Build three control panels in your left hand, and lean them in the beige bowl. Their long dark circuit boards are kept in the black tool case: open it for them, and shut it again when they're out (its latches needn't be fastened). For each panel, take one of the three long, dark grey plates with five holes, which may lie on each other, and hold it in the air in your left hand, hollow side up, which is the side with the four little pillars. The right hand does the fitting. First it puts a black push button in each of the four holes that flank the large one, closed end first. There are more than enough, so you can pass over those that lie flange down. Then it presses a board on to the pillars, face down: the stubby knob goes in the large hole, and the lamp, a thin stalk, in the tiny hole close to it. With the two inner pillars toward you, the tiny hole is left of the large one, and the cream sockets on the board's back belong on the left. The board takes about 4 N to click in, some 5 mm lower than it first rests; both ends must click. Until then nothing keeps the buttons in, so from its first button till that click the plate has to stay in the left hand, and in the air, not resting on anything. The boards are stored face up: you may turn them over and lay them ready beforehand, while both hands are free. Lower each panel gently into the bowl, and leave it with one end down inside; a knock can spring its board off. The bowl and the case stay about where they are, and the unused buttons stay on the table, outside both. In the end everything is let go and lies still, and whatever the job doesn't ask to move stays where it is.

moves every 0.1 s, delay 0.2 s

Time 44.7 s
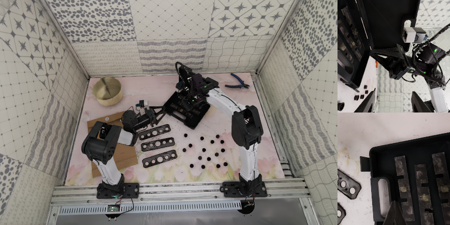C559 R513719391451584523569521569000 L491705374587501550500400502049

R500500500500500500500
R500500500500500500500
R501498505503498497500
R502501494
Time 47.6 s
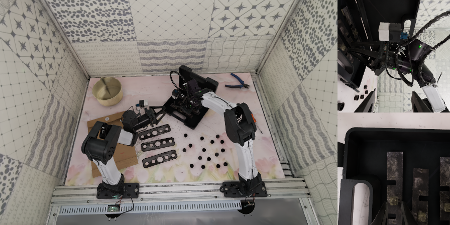C559 R514736396463589526557500582019 L491705374587501550500400502049

R500497500
R500497500
R499497500
R499497501
R499496501
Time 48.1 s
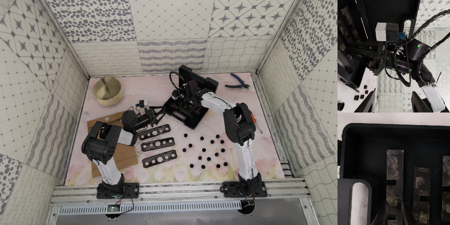C559 R514736396464590526557499582019 L491705374587501550500400502049

R499497501
R499498501
hold
hold
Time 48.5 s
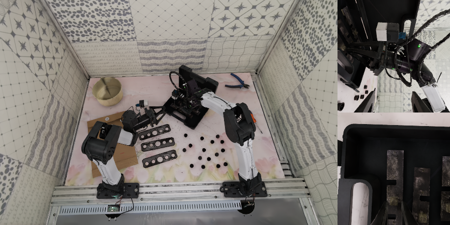C559 R514736396464590526557499582019 L491705374587501550500400502050

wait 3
R500503500
R499507500499501500500
R499511500
R500514500
R500513500
R500512500
R501511499
R501511499
R501512498
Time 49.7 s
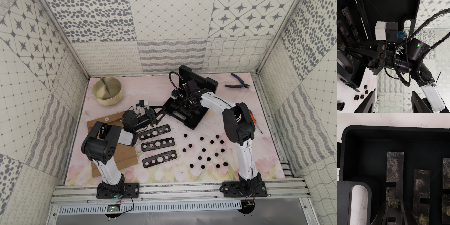C559 R513737396463589526557499582019 L491705374587501550500400502050

R502512498
R502511497
R502509498
R501504499500501500480
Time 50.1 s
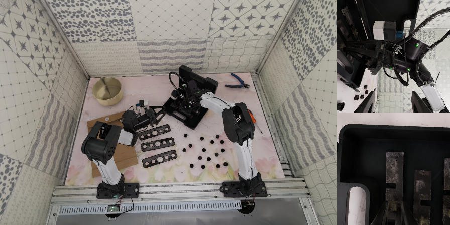C559 R513738396463589526557499582019 L491705374587501550500400502050

R500501500500501500480
R501501500500500500490
R501501499500500500490
R500501499500500500490
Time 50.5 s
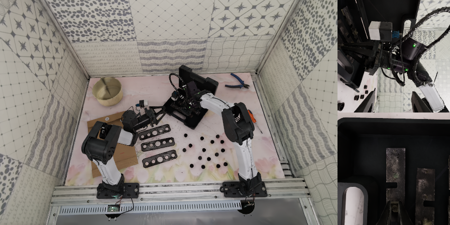C559 R513740396464590526557500582011 L491705374587501550500400502050

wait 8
R500499499
R500497500
R501491500
R502486499
R504476499
R506466499
R507457495498500500490
R507449493497500501490
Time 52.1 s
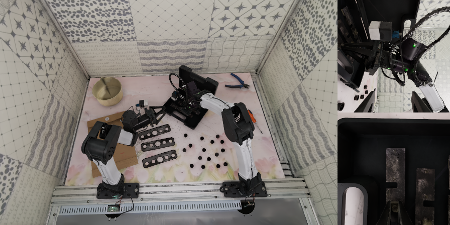C559 R514739396464590525558500582011 L491705374587501550500400502050

R499432489497503509490 L503499494501498500506
R492418486497506516490 L505498487501496500506
R486416478493511528490 L510498474501495500500
R482419474490515537490 L515495462502495499500
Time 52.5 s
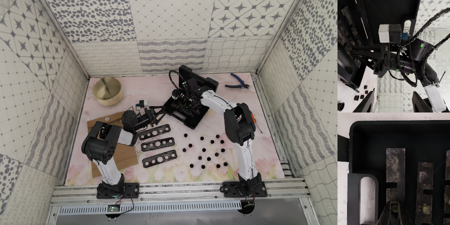C559 R514730392463591520559506580011 L491706373586502551500400503055

R485435472486516541490 L517490456503495499500
R487449476484517542490 L517490456503495499500
R488456483484517542490 L514491461503498499500
R488456488485516543490 L511494467502500498500
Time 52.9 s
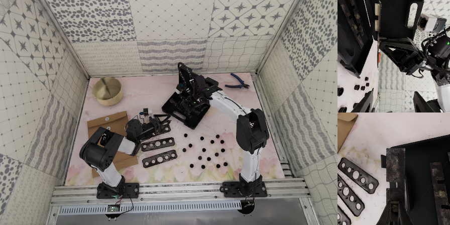C559 R511715383439577518565536567011 L498707358586504550502400504055

R488450490487516544490 L504496482
R489445492489516545490 L500496492
R491441492490516545490 L497493498502498498500
R493439492491516545490 L497493499502498498500
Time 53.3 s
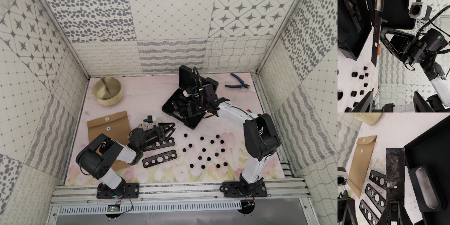C559 R510714376420557518559570540011 L502707350587504549502400504055

R496438492491517546490 L497493498
R498438491492517546490 L497493498
R499443488492516545490 L498494497
R499447485492516543490 L499497498
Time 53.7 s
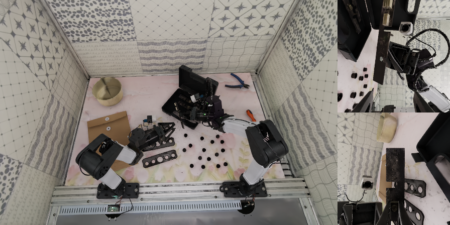C559 R510711371410534526539591516011 L502706351587503550501400503055

R497465485494512531490
R496485488494509520490
R499488497498506512490
R500485503502505508490
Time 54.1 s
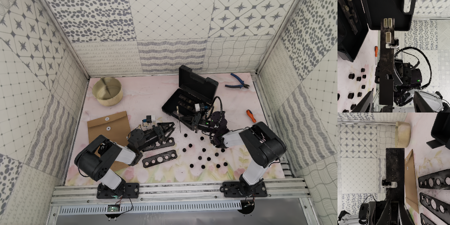C559 R509708362407510536509600495010 L501705350586501551500400501055

R501481507505504506490
R501482507506503504490
R500485505505502503490
R500486505505502503490
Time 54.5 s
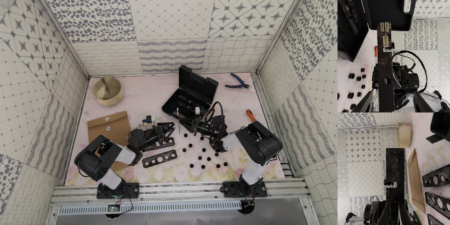C559 R509708362408507538504600492011 L501705350586501551500400502055

R500487504505501502490
R500489503504501502490
R499491503503500501490
R499492502
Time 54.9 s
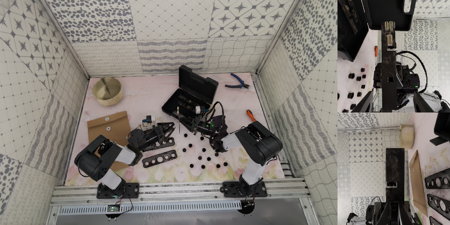C559 R509707362408505540503600494011 L501705350586501551500400502055

R499493502
R500496501
R500497500
R501498500
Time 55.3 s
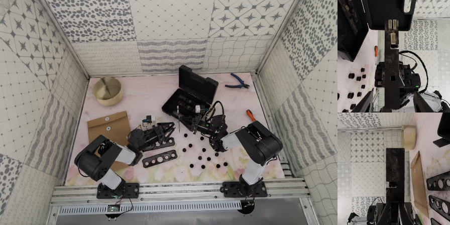C559 R509706363408504540502600495011 L501705350586501551500400502055

hold
hold
hold
hold
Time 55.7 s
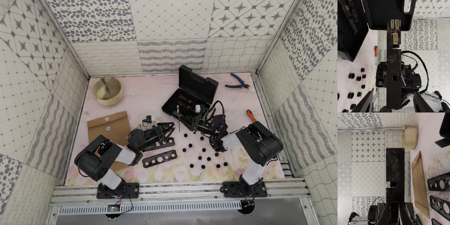C559 R509705363408503540502600496011 L501705350586501551500400502055

hold
L507500501
L514499502499499499500
L521499501499500499500
L524496504500500498500
L516493506
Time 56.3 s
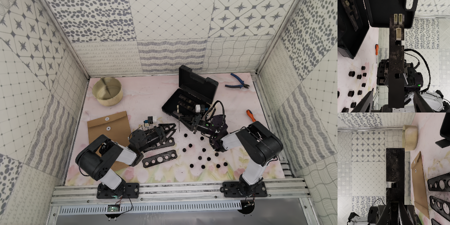C559 R509705363408503540502600497011 L504706349587502549501400503055

L509493506501499498500
L503493506
L502492506
L503492506
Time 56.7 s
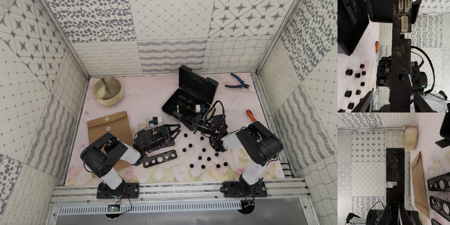C559 R509705363408503540502600496011 L509707348588503548501400505055

L503492506
L503492506502499498460
L502495504501499499460
L501498502501500499477
L501499502500500500492
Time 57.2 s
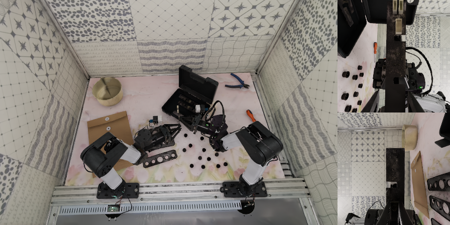C559 R509705363408503540502600496011 L509705349588501548499400503031

L501499501500500500492
L500499501500500500492
hold
hold
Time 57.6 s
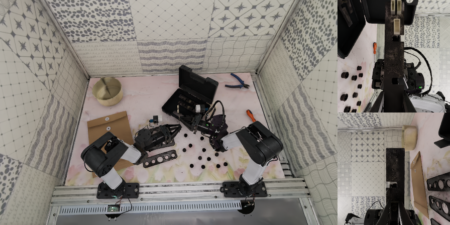C559 R509705363408504540502600496011 L509705349588501548499400503024

hold
hold
R500499500500501500515
R500499500500501500515
R499499500500500500512
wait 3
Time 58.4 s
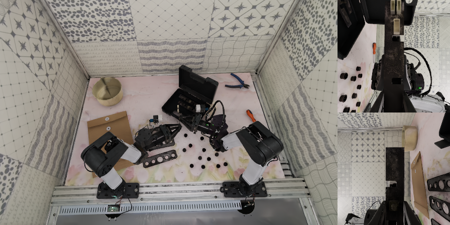C559 R509705363408503540502600496024 L510705350588501548499400503024

R510513490500496494500
R521526481500491487500
R526536487504485475500 L496503493501502501490
R526543496507481464500 L492505488501503503490
R519537508512479460500 L489513477506510510490
R515532513514478459500 L488520468511516516490
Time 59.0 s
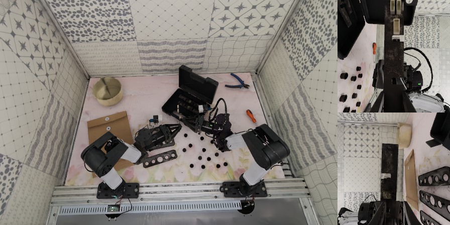C559 R516709363407517534519598504024 L509705349588501548500400504024

R516532513515478458500 L493528462517523523490
R518534513514479457500 L500536456521529529490
R520539517513480456500 L503537455523532531490
R522544520512481455500 L503536456523532532490
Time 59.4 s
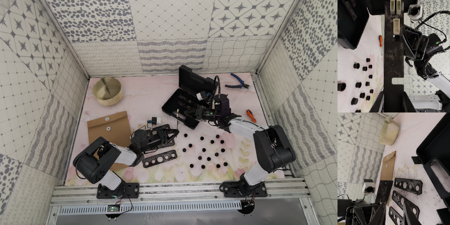C559 R517706373412539527546584530024 L506708342593509537512401492024

R523545523512482455500 L503530459524532531490
R524543525513483455500 L502528460525532530490
R523543527514483455500 L501529459525533531490
R522544528515483455500 L499529460525533531490
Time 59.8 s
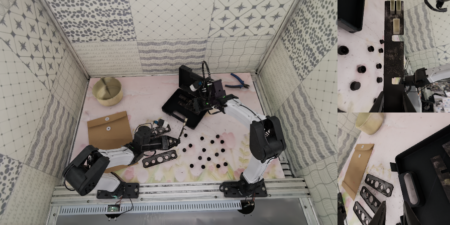C559 R520709385428564526566552554024 L508714333594529516533413464024

R518545528514484457500 L498527462525532531490
R516545528513485458500 L497525466526530531490
R510539522509489468500 L496524469527530531490
R505533516505492477500 L495524472527529532490
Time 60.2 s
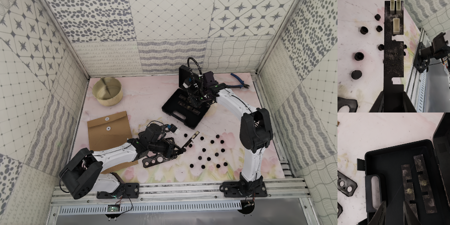C559 R522715397453582533569511572024 L510719322585552497537436433024

R505526506500495486500 L494526475527528533490
R506521501497498491500 L493527475527527534490
R507519498496499494500 L495525476527527532490
R506519496495500496500 L498522477527527531490
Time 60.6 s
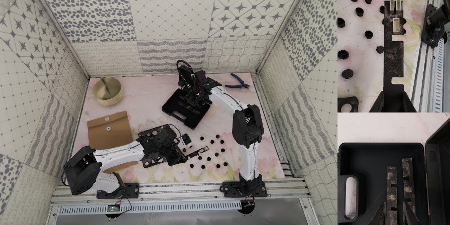C559 R522720403466586538562490578024 L514721313567574492526466410024

R505520496494500496500 L502524480523524525490
R504520495494500497500 L506526482519520520490
R504518496495500497500 L500528489511512514490
R503512496496501498500 L496526494505506509490
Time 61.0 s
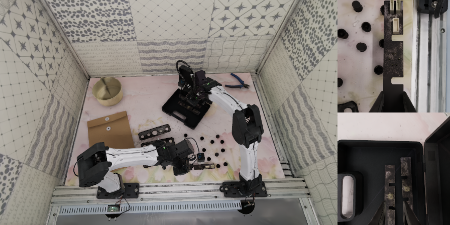C559 R523721403468587538561489578024 L518726304545589496504493400024

R502505498 L495516499502503505490
R501502499 L495511500501502503490
L495511500500501503490
L494511500500501504490
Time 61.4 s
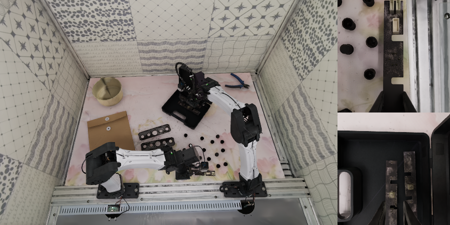C559 R523725402470589534561490578024 L519730301539592497497498400024

L494511499500501504490
L493511499500501504490
L494510499500501503490
L495507499
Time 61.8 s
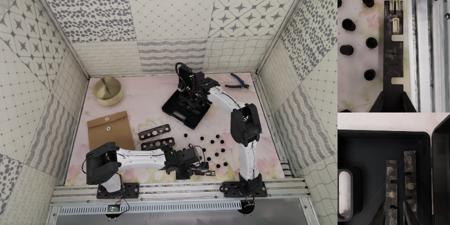C559 R523725402471589534561490578024 L519731301538592497497498400024

L498503500
hold
hold
hold
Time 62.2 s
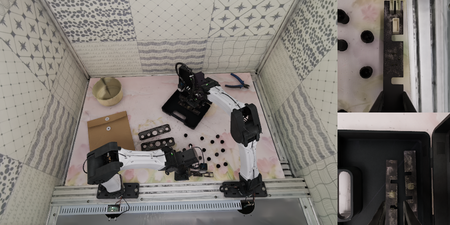C559 R523725402471589534561490578024 L517733301536593497496498400024

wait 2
R498506503502500502494 L503505501501500499490
R496512506503500503494 L506511503501500498490
R496522504502500503500 L504517502
R497530501 L501519501500500500490
R498531498499500501500 L499512501
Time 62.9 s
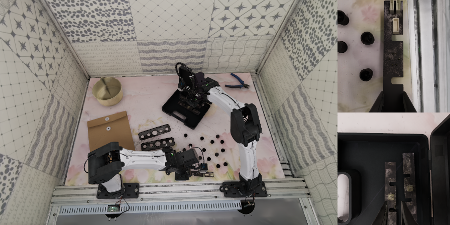C559 R523726403470588536562490578019 L518735301537593497496499400024

R498527497 L500505501500500500490
R499519497499500501500
R500515496498499501500
R499510497 L501500501
